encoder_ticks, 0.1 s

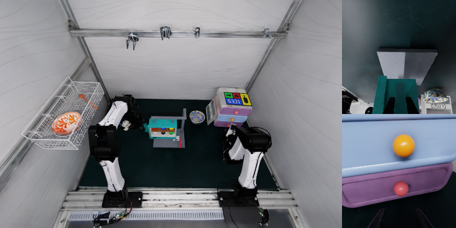R joints 1 122 23 87 19 4, 410 -355 52, 93 -32 -19, -33 -95 0, 37. L joints -3 111 97 -77 25 -91, 363 224 145, -2 -42 -91, 100 -1 -2, 10. Camera -125 64 865, 64 -2 -76, -1 -100 1
2059,3431,2313,3035,2268,2093,37,2019,3309,3156,1176,2328,1008,10

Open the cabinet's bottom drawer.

2053,3438,2330,3023,2268,2093,37,2019,3309,3156,1176,2328,1008,0
